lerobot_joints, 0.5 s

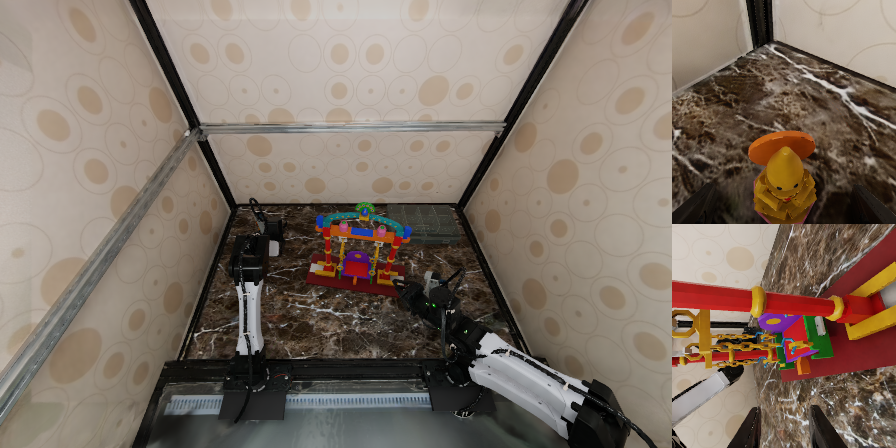R joints 39 39 12 5 6 81, 233 -142 152, 78 50 -37, -21 -35 -91, 29. L joints 1 138 81 27 -33 -19, 588 391 17, 72 54 -43, 60 -80 1, 84. Camera -126 71 897, 65 -2 -76, -2 -100 0
{"right_j1.pos": 39.4, "right_j2.pos": 38.9, "right_j3.pos": 12.3, "right_j4.pos": 4.6, "right_j5.pos": 5.5, "right_j6.pos": 81.1, "right_grip.pos": 32, "left_j1.pos": 0.8, "left_j2.pos": 138.5, "left_j3.pos": 81.1, "left_j4.pos": 27.4, "left_j5.pos": -33.3, "left_j6.pos": -19.0, "left_grip.pos": 93}

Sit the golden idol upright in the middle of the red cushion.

{"right_j1.pos": 39.4, "right_j2.pos": 38.9, "right_j3.pos": 12.3, "right_j4.pos": 4.6, "right_j5.pos": 5.5, "right_j6.pos": 81.1, "right_grip.pos": 33, "left_j1.pos": 1.5, "left_j2.pos": 140.0, "left_j3.pos": 83.6, "left_j4.pos": 27.5, "left_j5.pos": -32.3, "left_j6.pos": -18.2, "left_grip.pos": 94}
